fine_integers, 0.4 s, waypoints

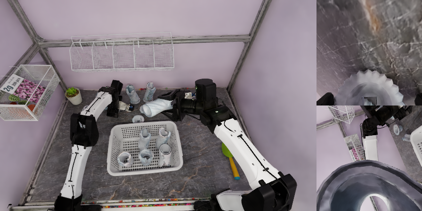R 322 -74 358, 38 87 -30, -40 -13 -90, 58. L 566 210 32, 33 16 -93, -94 15 -31, 88. Camera -116 -50 876, 64 -1 -77, -3 -100 -1
32168,-7443,35830,-17501,6756,-641,5814,56648,20982,3219,-18313,20843,-1451,8838

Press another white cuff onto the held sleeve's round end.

32166,-7445,35817,-17494,6777,-653,1705,56814,20944,3455,-18351,20750,-1548,8466
